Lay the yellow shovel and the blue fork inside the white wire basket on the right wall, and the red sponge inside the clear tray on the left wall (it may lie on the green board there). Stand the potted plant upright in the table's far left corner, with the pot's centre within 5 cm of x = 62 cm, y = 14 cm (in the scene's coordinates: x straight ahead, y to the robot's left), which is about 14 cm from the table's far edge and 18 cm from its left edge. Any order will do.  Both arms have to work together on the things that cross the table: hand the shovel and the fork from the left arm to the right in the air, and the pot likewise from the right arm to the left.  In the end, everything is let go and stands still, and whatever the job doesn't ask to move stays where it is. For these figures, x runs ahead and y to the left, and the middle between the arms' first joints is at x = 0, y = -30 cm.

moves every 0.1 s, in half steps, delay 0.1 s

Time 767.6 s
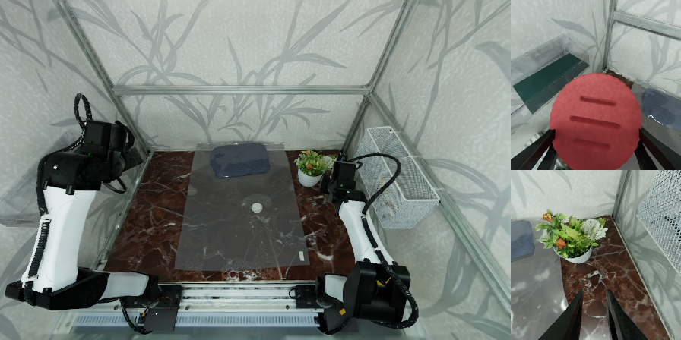C550 R576667376517568571597500477032 L388610356443556560572500569086

L335466466503446503500
L347484475503454497500
L354490484507460494500
L386492491508472495500
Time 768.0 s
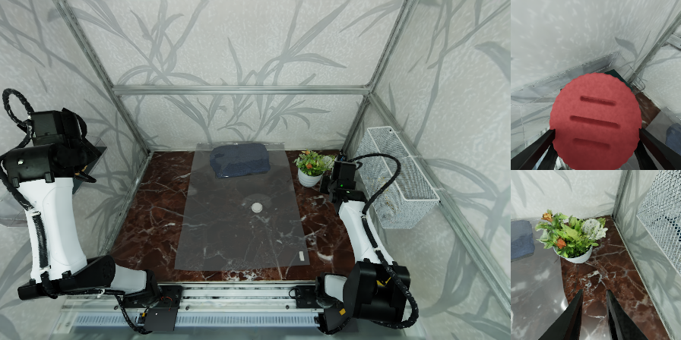C550 R576667376517568571597500477032 L364608350429557541549498587086

L412488501511482500500
L455482507509492504500
L474476507511496506500
L486474508508498507500
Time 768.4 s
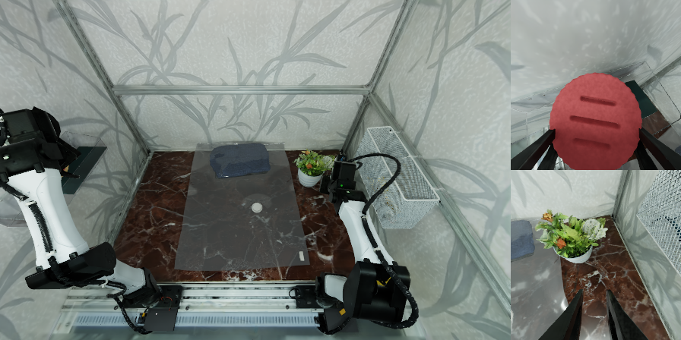C550 R576667376517568571597500477032 L352610349428561534539495592086

L486474503507498509500
L485476501507498509500
L485478501505496508500
L487480500505496508500
